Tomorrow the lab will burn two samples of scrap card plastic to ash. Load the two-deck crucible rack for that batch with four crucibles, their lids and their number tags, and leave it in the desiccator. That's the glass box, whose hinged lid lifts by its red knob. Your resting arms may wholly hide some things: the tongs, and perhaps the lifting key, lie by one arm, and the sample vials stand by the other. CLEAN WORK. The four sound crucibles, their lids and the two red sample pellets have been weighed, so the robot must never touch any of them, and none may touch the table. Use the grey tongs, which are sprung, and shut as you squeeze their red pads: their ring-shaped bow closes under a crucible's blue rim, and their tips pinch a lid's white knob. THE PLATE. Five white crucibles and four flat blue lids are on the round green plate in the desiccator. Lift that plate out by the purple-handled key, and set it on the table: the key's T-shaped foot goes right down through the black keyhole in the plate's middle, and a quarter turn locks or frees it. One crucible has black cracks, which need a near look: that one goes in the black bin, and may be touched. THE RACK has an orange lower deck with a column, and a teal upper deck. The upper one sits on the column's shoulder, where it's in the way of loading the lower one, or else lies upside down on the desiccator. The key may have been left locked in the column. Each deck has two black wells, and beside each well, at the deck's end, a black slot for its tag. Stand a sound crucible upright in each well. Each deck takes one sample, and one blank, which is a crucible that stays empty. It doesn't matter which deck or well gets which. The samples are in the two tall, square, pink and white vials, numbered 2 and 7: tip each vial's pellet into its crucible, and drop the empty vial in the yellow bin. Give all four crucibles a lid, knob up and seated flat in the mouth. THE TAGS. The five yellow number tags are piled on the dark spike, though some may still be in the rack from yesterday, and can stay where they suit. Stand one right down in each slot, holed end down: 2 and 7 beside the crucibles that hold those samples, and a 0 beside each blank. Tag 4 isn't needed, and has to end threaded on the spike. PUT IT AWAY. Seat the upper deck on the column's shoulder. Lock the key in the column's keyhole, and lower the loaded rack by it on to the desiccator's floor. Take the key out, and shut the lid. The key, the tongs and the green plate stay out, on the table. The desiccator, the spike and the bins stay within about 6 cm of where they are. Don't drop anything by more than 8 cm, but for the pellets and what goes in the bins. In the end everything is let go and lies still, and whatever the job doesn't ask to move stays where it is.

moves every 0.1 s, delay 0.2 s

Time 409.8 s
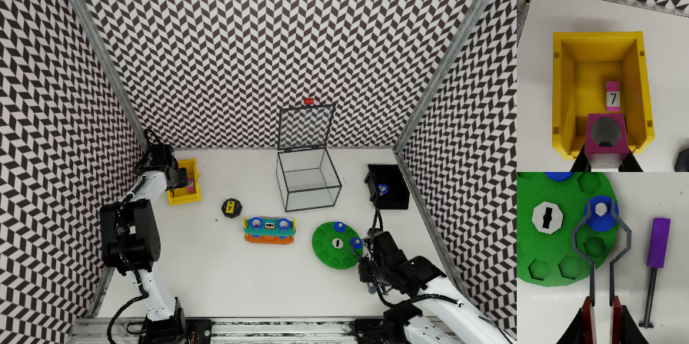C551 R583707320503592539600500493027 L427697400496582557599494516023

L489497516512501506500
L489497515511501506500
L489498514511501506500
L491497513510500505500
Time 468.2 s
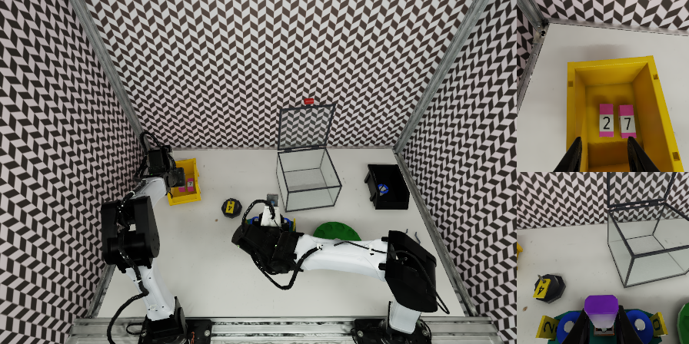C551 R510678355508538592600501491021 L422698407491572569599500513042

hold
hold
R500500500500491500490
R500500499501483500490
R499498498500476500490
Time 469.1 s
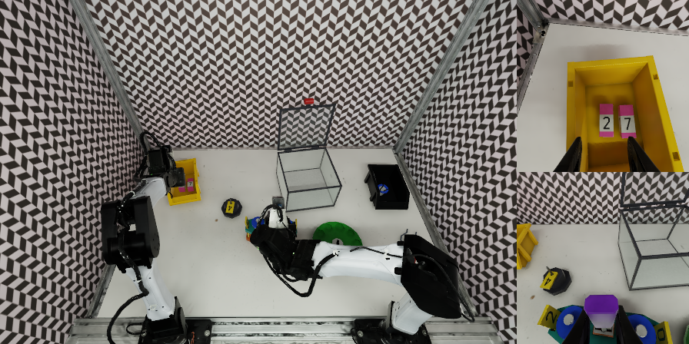C551 R512680355490537592599504509021 L422698407491572569599500513042

R491498498500467496490
R491498498501467497490
R491498497501467498490
R492498496501467498490
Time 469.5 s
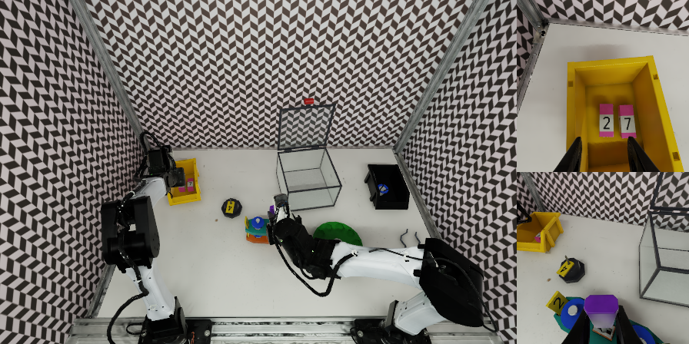C551 R511680355466538586593503536021 L422698407491572569599500513042

R491498494501467498490
R491498492501466498490
R492499491502466498490
R492499489502465499490
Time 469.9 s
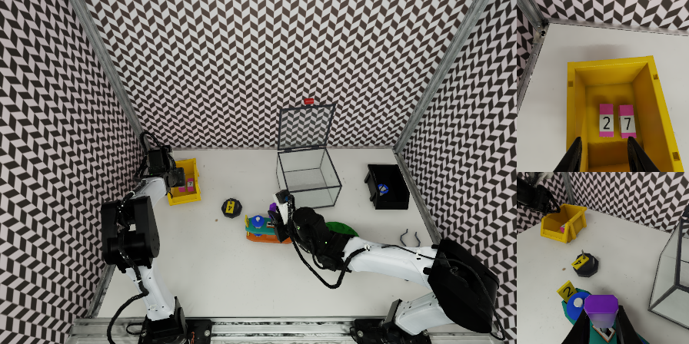C551 R511680357445539574581502559021 L422698407491572569599500513042

R492499488502465500490
R492499487502465500490
R492498488502466500490
R492498488501466499490
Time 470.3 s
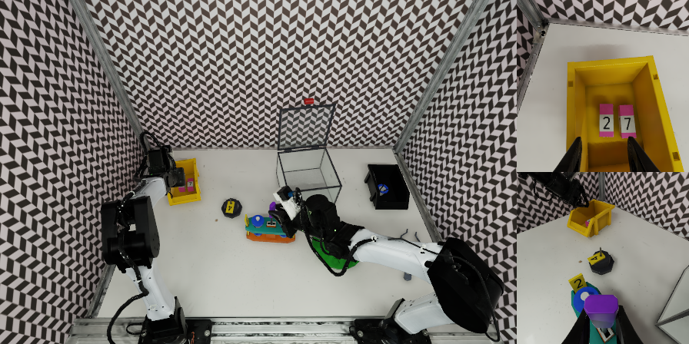C551 R511680357427539556561502579021 L422698407491572569599500513042

R492498488501466499490
R492498488501465500490
R493498487501465500490
R494493487501473501490
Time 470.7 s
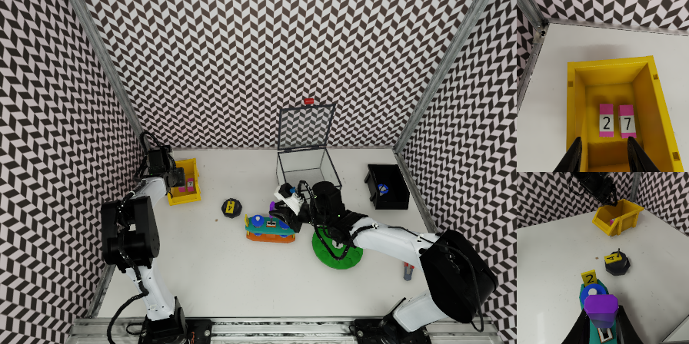C551 R511680357414539534538502593021 L422698407491572569599500513042

R496488486501481501490
R497478486501488501490
R497469488499491502490
R497470489499492503490
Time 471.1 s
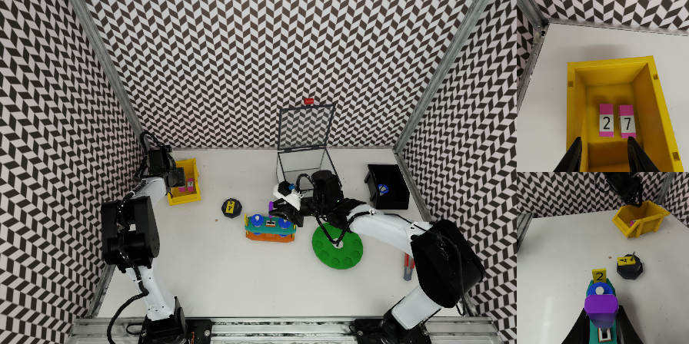C551 R510680356410541517519500598021 L422698407491572569599500513042

R497472490500493505490
R497473490501493506490
R497473491501494506490
R497473491501494506490
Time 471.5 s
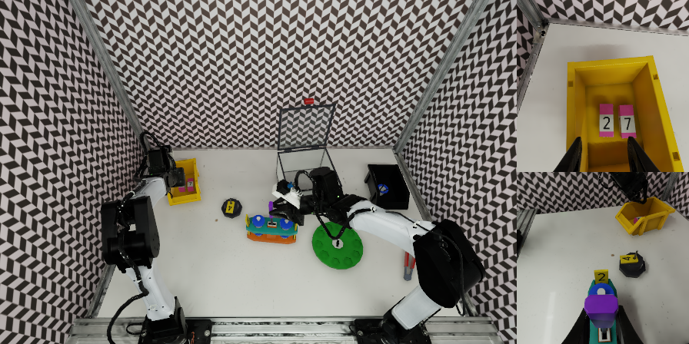C551 R510679356411544515517501599021 L422698407491572569599500513042

R497473491501494506490
R497474491501494506490
R496475493503495507490
R495476496504496507490
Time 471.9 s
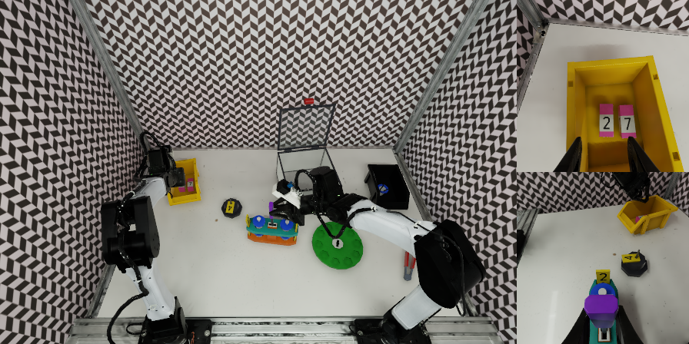C551 R510678355411545513516503599021 L422698407491572569599500513042

R494478499505496507490
R495481501505497506490
R495484503505498505490
R497488504505500503490
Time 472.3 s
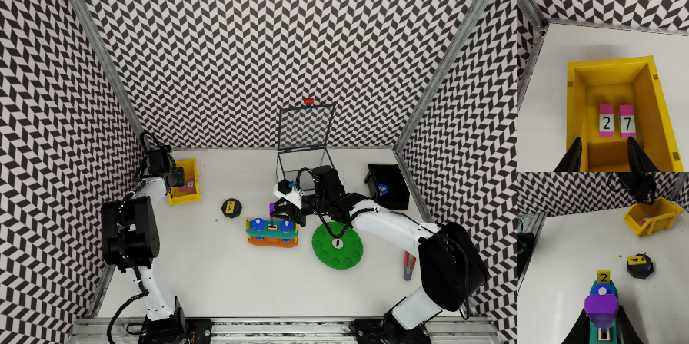C551 R510676353410543509513506599021 L422698407491572569599500513042

R498492504504500502490
R499496503503501501490
R499499502
hold
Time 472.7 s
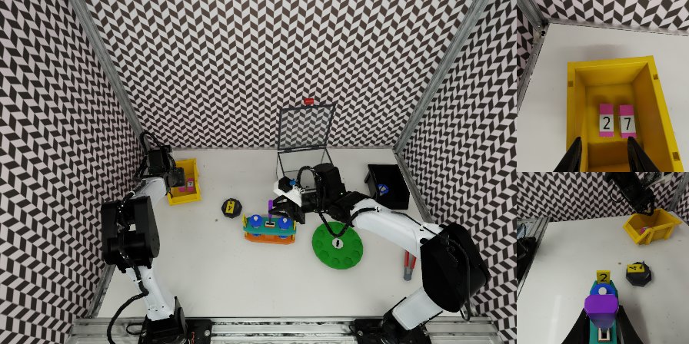C551 R509672353408539509511503599021 L422698407491572569599500513042

R501502501
R501503501
R501503500
R501503500
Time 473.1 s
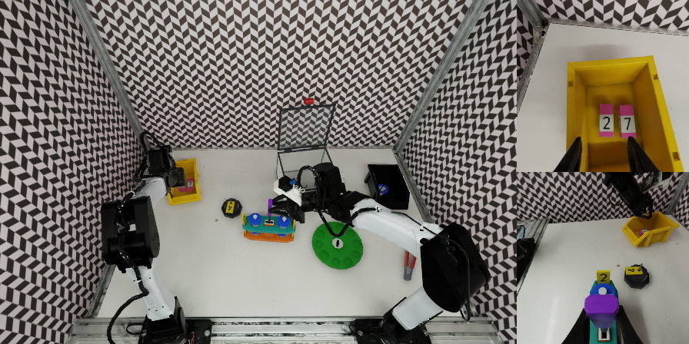C551 R509672354408538510512501599021 L422698407491572569599500513042

R501503500
R501503501
R501504501
R501504500
R501503500
R501503499
R501503499
R500503499
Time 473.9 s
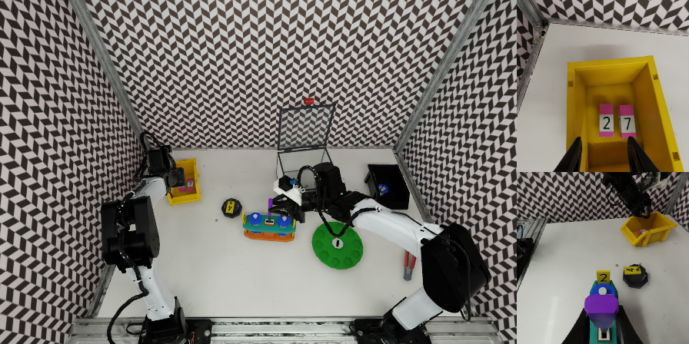C551 R509672354408539511512501599021 L422698407491572569599500513042

R501483500
R502464502499502500490
R504445505499503500490
R505431509501504501490
R510430513501505501490
R514439515499506499490
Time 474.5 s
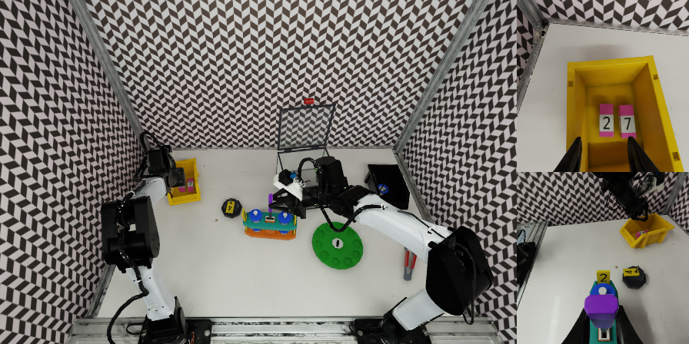C551 R509663355409539512514502599021 L422698407491572569599500513042

R518451519496508498490
R520458522494508497490
R522466528493509497490
R522472535493509496490
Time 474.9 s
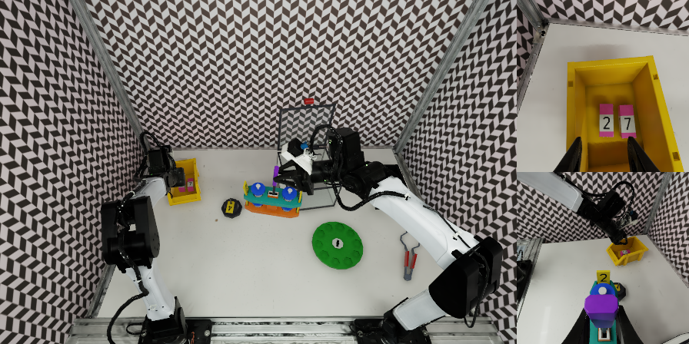C551 R513639361408535520520496598021 L422698407491572569599500513042

R522486538492509496490
R522494538492509496490
R519502531492507496490
R519504532493507497490
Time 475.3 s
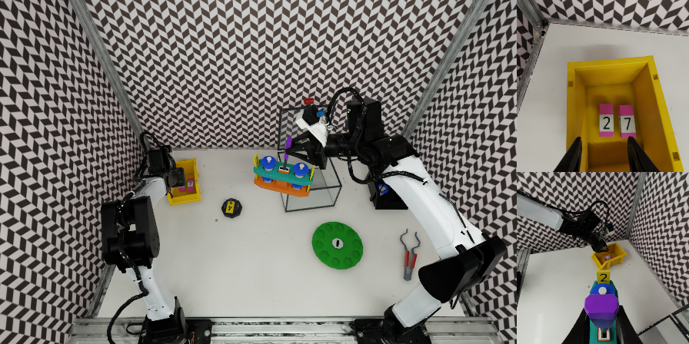C551 R521624371411534530530496595021 L422698407491572569599500513042

R520503535494507498490
R519503534495507498490
R521506537496508498490
R522510538496508499490
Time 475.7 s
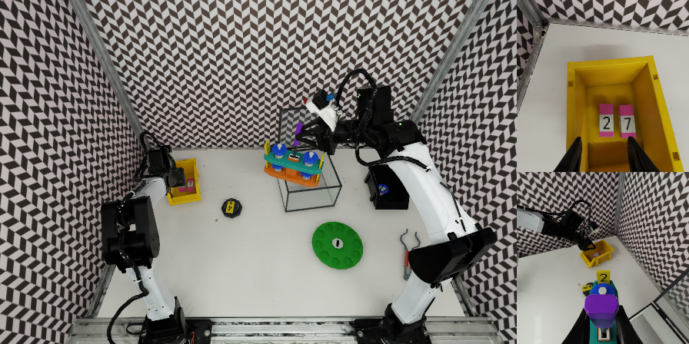C551 R528621381414536536539499592021 L422698407491572569599500513042

R519512536495507499490
R521518539495508499490
R521522540496509499490
R520523535496508499490
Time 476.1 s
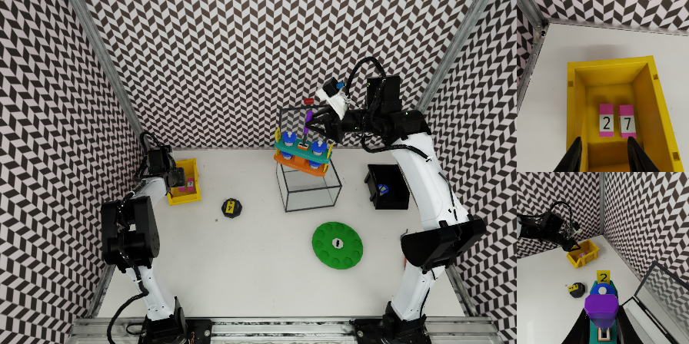C551 R536620391418536544546499589021 L422698407491572569599500513042

R518529535497509499490
R517534536499509500490
R514536533499508500490
R511540526500507500490
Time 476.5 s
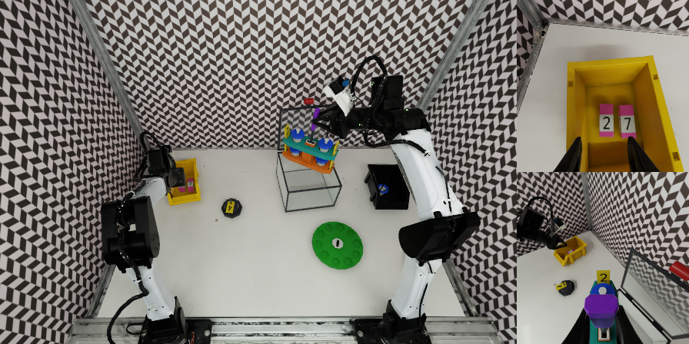C551 R542625399422539549554501584021 L422698407491572569599500513042

R508536519502506500490
R505529514504505501490
R503524508505503501490
R502518505508502502490
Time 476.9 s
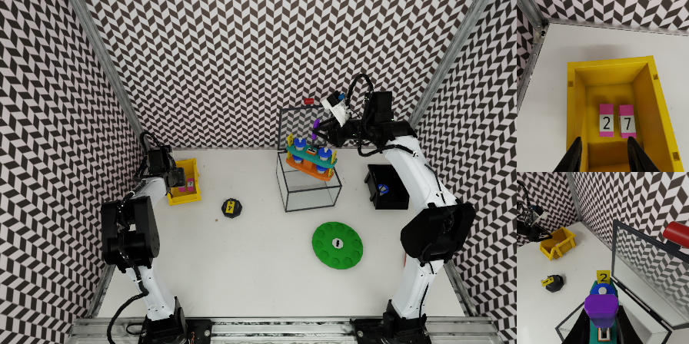C551 R546643406426543552559506580021 L422698407491572569599500513042

R501505504509501502490
R501509504509501502490
R501515505508501501490
R501514504507501501490
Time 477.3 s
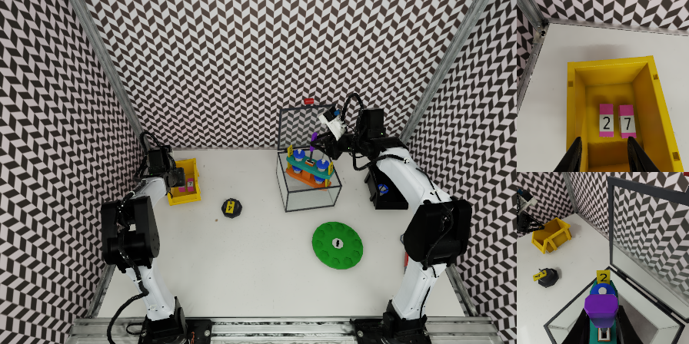C551 R546655406427543553561506579021 L422698407491572569599500513042

R500520504505501501490
R500521505506500501490
R500518505506500501490
R500518505505500501490
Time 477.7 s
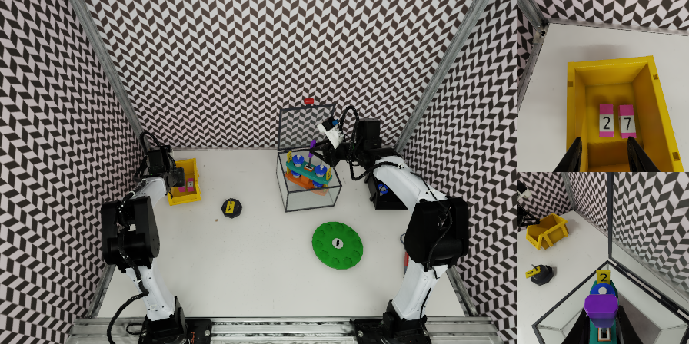C551 R546664406427542554561505579021 L422698407491572569599500513042

R499517506505500501490
R499518506504500501490
R499514506
R499515506
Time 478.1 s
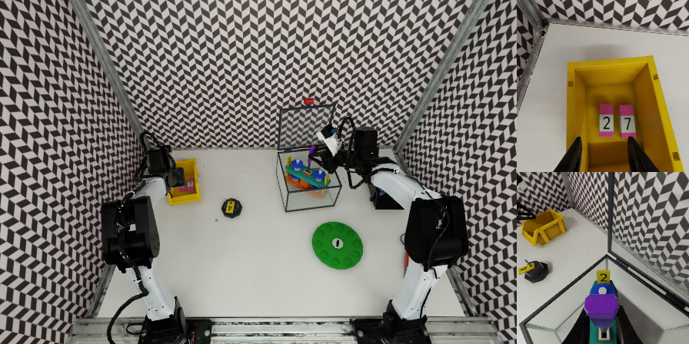C551 R546670406427540555561503579021 L422698407491572569599500513042

R499516506
R499520505
R499520505
R499521505
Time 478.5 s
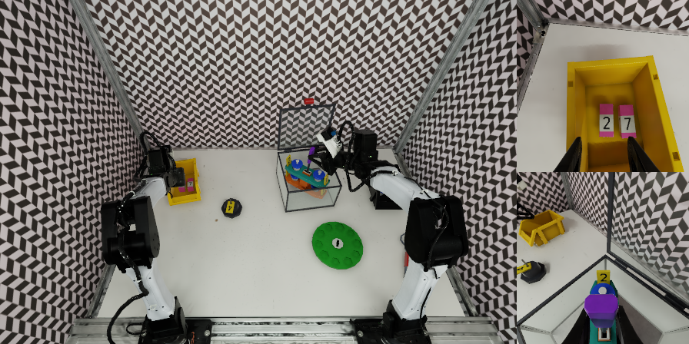C551 R546671406427538556561501579021 L422698407491572569599500513042

R499522505
R499524505
R499525505
R499522505
